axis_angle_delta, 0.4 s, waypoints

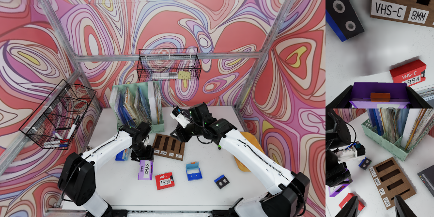R 312 -38 274, 39 63 -67, 78 -62 -13, 48. L 246 122 105, -7 -20 -98, -9 -97 21, 70. Camera -89 3 843, 70 3 -71, 1 -100 -3

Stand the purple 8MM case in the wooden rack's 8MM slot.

right position: 0.0 4.2 3.0; rotation: 0.62 0.62 -0.48 21.1; gripper: 4.8
left position: 8.5 -3.7 10.1; rotation: -0.82 -0.34 0.46 34.8; gripper: 3.0
